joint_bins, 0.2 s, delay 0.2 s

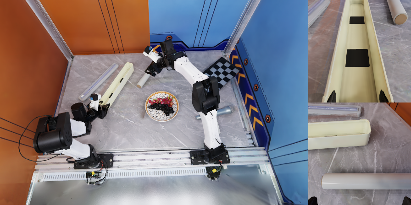R joints 23 130 115 -34 -27 -26, 514 -10 151, 38 63 -68, 86 -52 -1, 94. L joints 12 90 12 47 36 16, 323 274 47, 80 -43 -42, -44 -89 6, 51. Camera -130 -19 900, 47 0 -88, -3 -100 -1

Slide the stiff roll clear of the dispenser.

128 128 127 128 128 128 255 131 133 127 131 131 129 122
